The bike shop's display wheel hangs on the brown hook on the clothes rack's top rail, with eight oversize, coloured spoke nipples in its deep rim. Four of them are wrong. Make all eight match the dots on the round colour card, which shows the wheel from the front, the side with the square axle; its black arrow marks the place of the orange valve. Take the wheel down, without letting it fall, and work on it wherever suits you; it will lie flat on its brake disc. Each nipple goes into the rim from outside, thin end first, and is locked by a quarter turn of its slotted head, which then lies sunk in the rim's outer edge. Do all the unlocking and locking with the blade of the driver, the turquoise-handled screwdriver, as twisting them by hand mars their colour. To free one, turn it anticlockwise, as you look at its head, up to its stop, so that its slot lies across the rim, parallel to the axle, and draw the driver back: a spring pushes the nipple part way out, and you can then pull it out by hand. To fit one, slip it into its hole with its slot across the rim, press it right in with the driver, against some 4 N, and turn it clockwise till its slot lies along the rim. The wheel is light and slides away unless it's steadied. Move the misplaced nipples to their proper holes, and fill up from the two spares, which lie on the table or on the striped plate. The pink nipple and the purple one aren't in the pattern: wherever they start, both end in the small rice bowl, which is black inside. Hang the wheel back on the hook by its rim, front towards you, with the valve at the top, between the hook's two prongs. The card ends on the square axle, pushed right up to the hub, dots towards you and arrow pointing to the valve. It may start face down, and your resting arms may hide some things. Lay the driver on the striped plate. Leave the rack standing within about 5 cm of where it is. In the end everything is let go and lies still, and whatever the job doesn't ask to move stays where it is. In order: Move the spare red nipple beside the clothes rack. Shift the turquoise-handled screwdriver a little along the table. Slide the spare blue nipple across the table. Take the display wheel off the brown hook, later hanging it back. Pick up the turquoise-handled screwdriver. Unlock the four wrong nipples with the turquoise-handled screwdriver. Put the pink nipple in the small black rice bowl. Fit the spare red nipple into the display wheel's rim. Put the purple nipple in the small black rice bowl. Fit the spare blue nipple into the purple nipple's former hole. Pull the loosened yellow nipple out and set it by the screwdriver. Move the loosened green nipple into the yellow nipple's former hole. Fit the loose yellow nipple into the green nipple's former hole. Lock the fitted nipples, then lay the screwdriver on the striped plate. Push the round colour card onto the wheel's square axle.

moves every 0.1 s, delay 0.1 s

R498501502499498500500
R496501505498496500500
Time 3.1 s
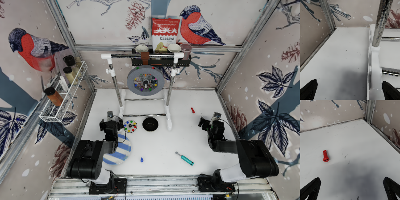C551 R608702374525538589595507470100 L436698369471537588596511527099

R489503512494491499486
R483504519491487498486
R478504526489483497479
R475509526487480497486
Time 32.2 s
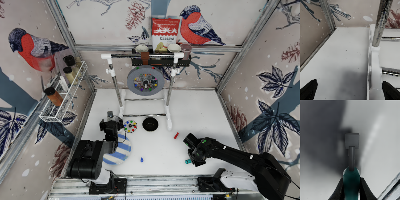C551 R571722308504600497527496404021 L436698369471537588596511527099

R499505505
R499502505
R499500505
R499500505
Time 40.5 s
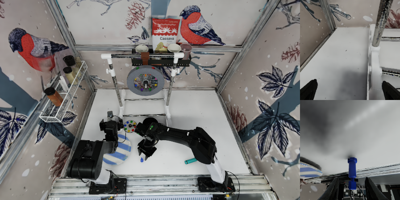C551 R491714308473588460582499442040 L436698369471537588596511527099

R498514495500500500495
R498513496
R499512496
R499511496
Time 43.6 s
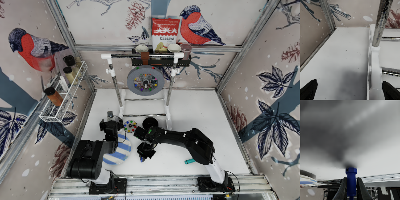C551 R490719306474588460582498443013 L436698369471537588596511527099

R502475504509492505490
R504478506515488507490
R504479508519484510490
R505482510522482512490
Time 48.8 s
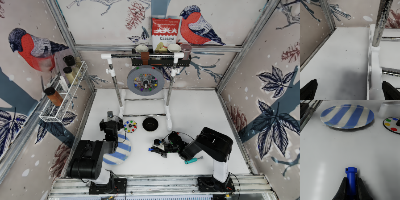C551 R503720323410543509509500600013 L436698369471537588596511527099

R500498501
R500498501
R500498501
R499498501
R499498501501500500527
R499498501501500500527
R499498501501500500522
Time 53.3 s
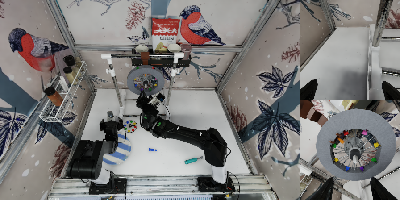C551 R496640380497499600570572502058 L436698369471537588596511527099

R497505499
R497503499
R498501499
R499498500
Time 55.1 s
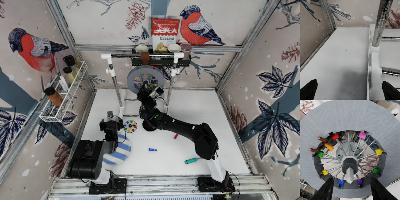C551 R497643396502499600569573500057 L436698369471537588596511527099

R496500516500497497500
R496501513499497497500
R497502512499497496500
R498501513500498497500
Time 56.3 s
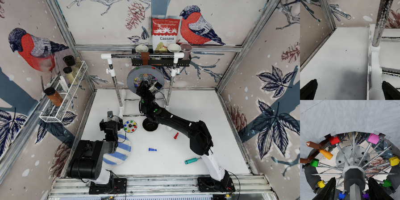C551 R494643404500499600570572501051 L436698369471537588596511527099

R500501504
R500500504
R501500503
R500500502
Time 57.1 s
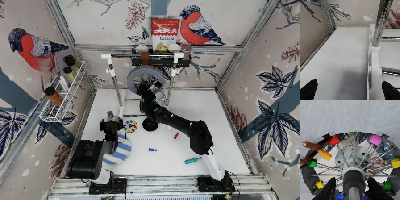C551 R495643405498500600571570502051 L436698369471537588596511527099

R500500500500500500460
R500500500500501500460
R500499500501500501467
R501498500501501501468
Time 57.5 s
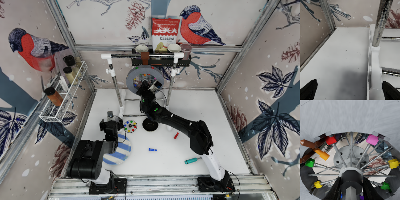C551 R494643405498500600572570502032 L436698369471537588596511527099

R502498500501501501468
R501498500501501501468
R502498500
hold
hold
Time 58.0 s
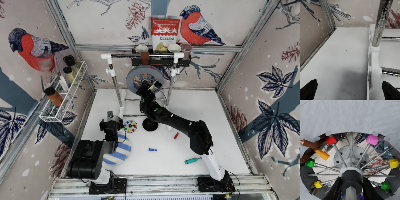C551 R494643405498500600572570502032 L436698369471537588596511527099

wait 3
R500498499
R500497499
R501494499
R501492499
R501488499
R501485499
R501484499
R501483499
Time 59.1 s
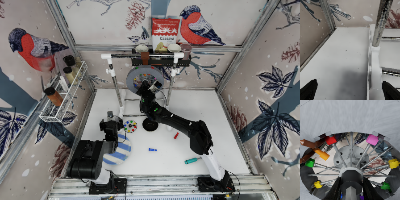C551 R494643405498500600572569501032 L436698369471537588596511527099

R501483499
R502483499
R502483499502500503490
R502483499502500503490
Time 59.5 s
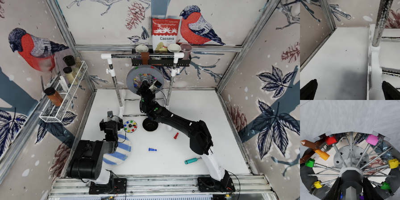C551 R494643405499501600573568500032 L436698369471537588596511527099

R502484499502500503490
R501484498502500503490
R501485498502500504490
R502488499502500503490
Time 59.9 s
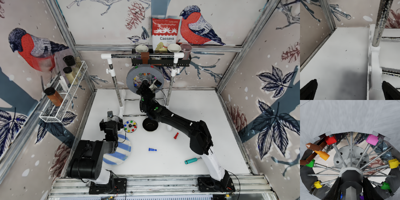C551 R494641405499501600573568500032 L436698369471537588596511527099

R502492499502500503490
R501494499
R501495499
R501495499
R501495499
R501496499
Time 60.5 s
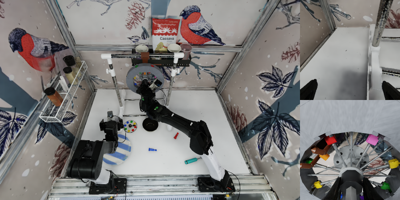C551 R494640405499500600572569501032 L436698369471537588596511527099

R501497499
R501498499
hold
hold
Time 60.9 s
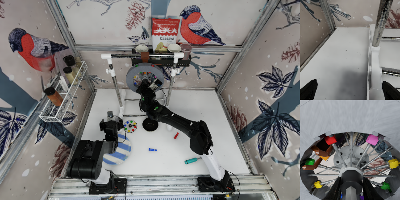C551 R495639405499499600571570502032 L436698369471537588596511527099

hold
hold
hold
R501498499
R501497499
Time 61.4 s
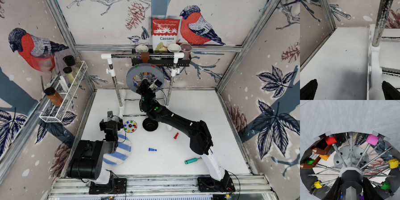C551 R494640405499500600571570501032 L436698369471537588596511527099

R501497499
R501496499
R501496499
R501496499
R501495499
R501494498500500502490
R501493496
R501494495
R500496493
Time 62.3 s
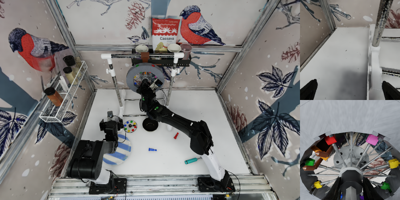C551 R495638405499499600570572502032 L436698369471537588596511527099

R499499492
R498502491
R497502490
R496502490
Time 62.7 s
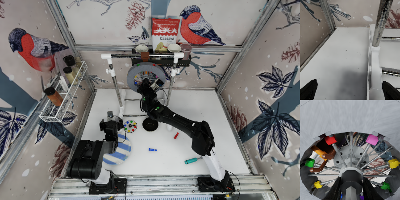C551 R496638403499499600570571501032 L436698369471537588596511527099

R497500490
R498499490
R498498490
R498498490
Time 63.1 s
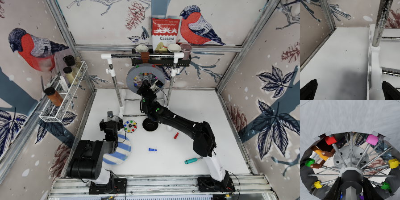C551 R496638401499500600571571501032 L436698369471537588596511527099

R498498489
R498499489
R498499489
R497499489
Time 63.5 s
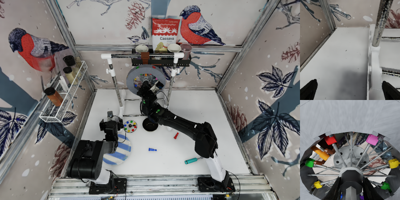C551 R496638398499500600571571501032 L436698369471537588596511527099

R497499489
R497499488
R497500490
R498500492
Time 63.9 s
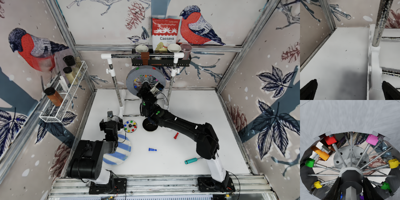C551 R496637395499500600571571501032 L436698369471537588596511527099

R498500495
R498501497
R497501497
R497501497
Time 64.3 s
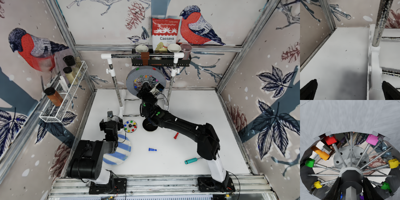C551 R496637394499500600570571501032 L436698369471537588596511527099

R497502498
R498502498
R499502500
R500502500
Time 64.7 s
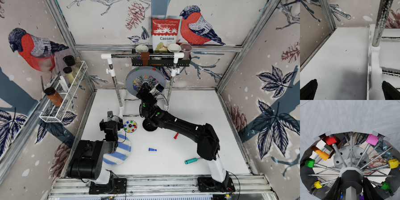C551 R495637393499499600570572501032 L436698369471537588596511527099

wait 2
R500501499 L507501496500503500500
R500501497 L515501493499505500500
R500500493 L527503486499509500494
R500498490 L537501482499513500494
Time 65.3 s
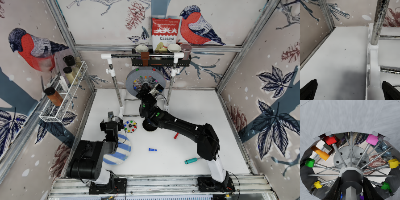C551 R495638393499500600570571501032 L439698367474537589597512523097

R500495488 L539504479498514499500
R501492486 L539504479498514499495
R502492485 L540506479497515500495
R503494484 L541508478496515500500
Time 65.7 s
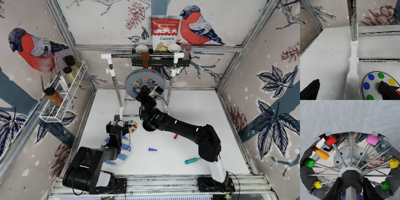C551 R495638389498500600570571501032 L452698361488537592599511508089

R503495488 L530508483497511500500
R503497486 L530508482497511500495
R504498483500501501490 L532509480496512500495
R505500479 L538507477497514499500
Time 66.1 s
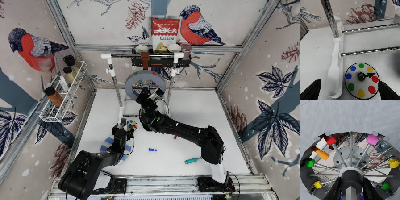C551 R496638384498500600570571501032 L464699356501539592599512493085

R503498483 L529506482497510499500
R510502485497500501490 L527508482497510499494
R518508487494501501490 L529509481496510500494
R525515486491501501490 L535508478496512500500
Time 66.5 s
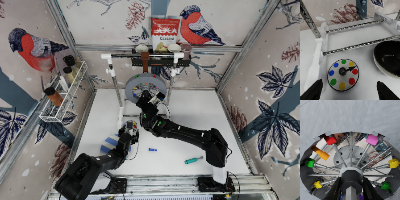C551 R498638378498501600570572501032 L475700350515540590597511479079

R520514490492501500490 L527506483497509500500
R523521491489501499490 L525506484497508500495
R528529492487501498490 L527506483497509500495
R534537492483501497490 L534506480497511500500
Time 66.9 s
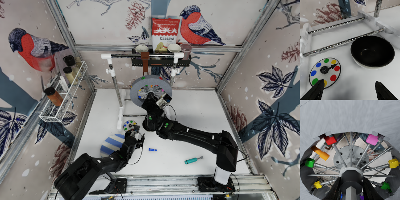C551 R506639374498508600568573495032 L486701345528542586593510465075

R527533495486501497490 L527506484498509500500
R528531496485501499490 L526505486498508500495
R529534495484502499490 L530503486498509499495
R534539492482502498490 L537500484499511498500
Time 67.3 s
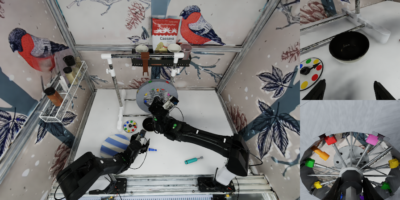C551 R514645371498520598567573487032 L496704338538545581588510453070

R528533494485502498490 L531498489499508498500
R528533494484503499490 L531497489500508498495
R528533494483504500490 L535497488499510497495
R531536492482505500490 L541499484499512497500
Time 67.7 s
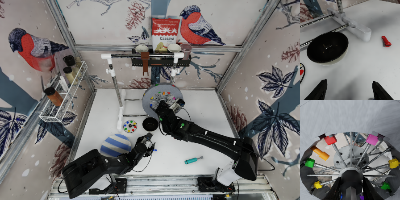C551 R522650369498532595565573477032 L506705333548547575581509442066

R528532493484505498490 L533497488499510497500
R528531492484507499490 L534497487499510497495
R529531492483507499490 L538496485499511497495
R532532491482508500490 L544498481499514497500
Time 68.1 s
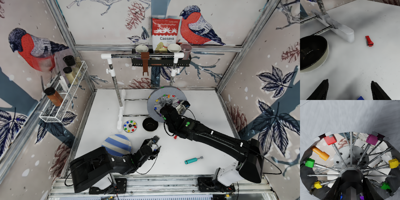C551 R529656367500544590561571465032 L516705328556547568574508434061

R528526493485508499490 L535498485499511497500
R529525492485508500490 L534498485499511497494
R530527491484508500490 L537498484499513497494
R533528490482509501490 L545499480499515497500
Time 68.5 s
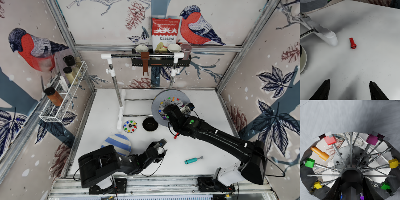C551 R536661365502556583556568453032 L527706323564548560566506425056

R529524491485508499490 L536498484499512497500
R530526490484508499490 L536498483499513498495
R530527489483508499490 L538498482499514498495
R533529488482509500490 L544500478499516499500
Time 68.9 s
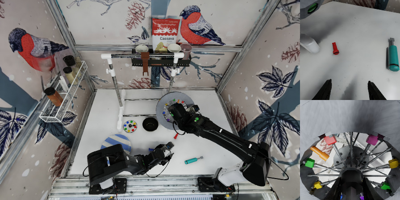C551 R543665364503565576550565442032 L538706319572547551556504417051

R529525489484508498490 L535502481499514499500
R529526488484508498490 L534503480499514500495
R530528487482508498490 L535504480499514500495
R532529486481509499490 L542503476498516500500
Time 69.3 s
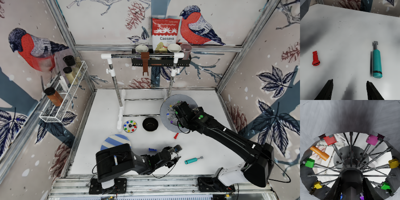C551 R550669363504574568543560432032 L549706313578547541545502411047

R528526486483508498490 L533504479498514500500
R533529484481510499490 L529506481498513501500
R537532481477512501490 L528508481499513502500
R542536479474515503490 L522507485499510502500
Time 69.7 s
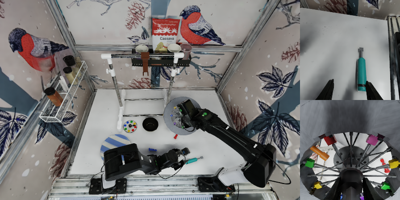C551 R557674361505582558534553422032 L560706309583546530534500406047

R545537477472517503490 L513506488499508502500
R542537475471517504490 L503506493499504502500
R538538473470517504490 L502506496499503502500
R536538472469517505490 L502506497500502502500
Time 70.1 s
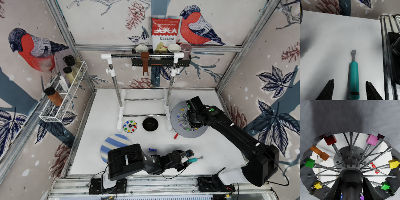C551 R570679359506591542515540410032 L562706306585546526530500404047

R533538472469516504490 L502505497500502502500
R524533474473512503490 L501504498
R519528475475510502490 L501503498
R517525476477509502490 L501501499
